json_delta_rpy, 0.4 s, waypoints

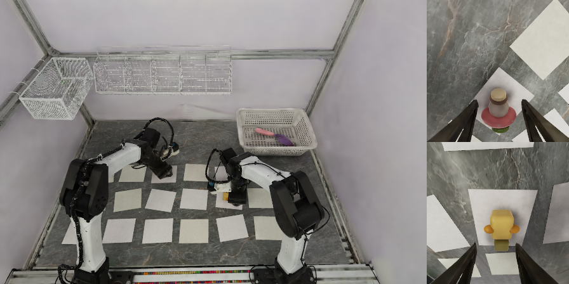R 288 -164 35, -2 -2 -100, 99 -11 -2, 60. L 428 142 34, 22 -28 -94, -76 -64 1, 70. Camera -109 -56 883, 63 -2 -78, -2 -100 1

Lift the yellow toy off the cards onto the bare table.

{"right": {"position": {"x": 8.0, "y": 1.8, "z": -12.0}, "rotation": {"roll": 0.5, "pitch": -0.7, "yaw": -0.1}, "grip": 0.66}, "left": {"position": {"x": 0.0, "y": 0.0, "z": -12.0}, "rotation": {"roll": 0.0, "pitch": -0.7, "yaw": 1.0}}}
